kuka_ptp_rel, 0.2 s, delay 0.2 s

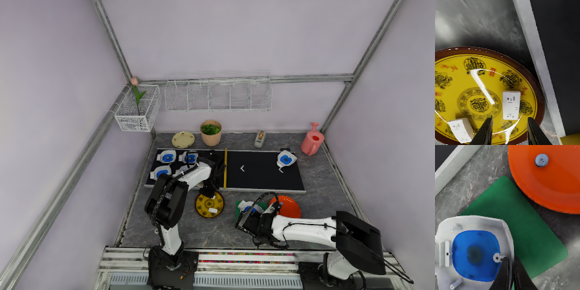R joints 71 98 54 -40 33 110, 182 -55 45, 54 -10 -84, -57 -77 -27, 6. L joints -23 103 68 -54 0 -91, 289 181 49, -1 -1 -100, 93 -37 -1, 34. Camera -100 89 894, 64 8 -76, 9 -100 -3

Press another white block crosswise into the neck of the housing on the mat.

R: PTP_REL {A1 -0.13, A2 0.06, A3 -0.52, A4 0.54, A5 -0.16, A6 -0.43}
R: GRIP(0.0)
L: PTP_REL {A1 -0.04, A2 0.71, A3 -0.44, A4 1.26, A5 -0.01, A6 -0.03}
L: GRIP(35.0)
